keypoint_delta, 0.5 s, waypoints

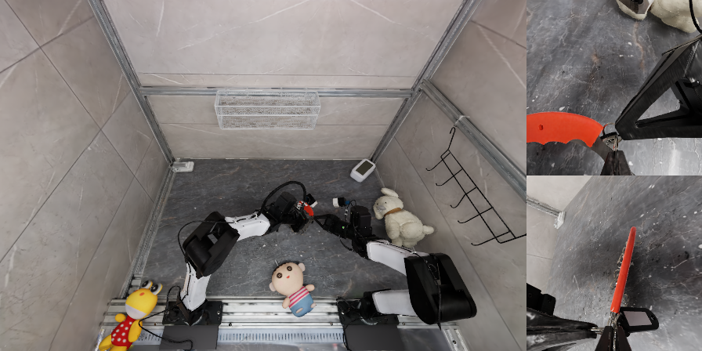R 236 798 419, -68 44 59, 61 78 11, 3. L 196 793 419, 80 55 25, 39 -15 -91, 2. Camera 905, 1 78 63, 100 -1 0

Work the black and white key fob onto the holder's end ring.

R504500505497512488492505486 L505490511476531495481528488
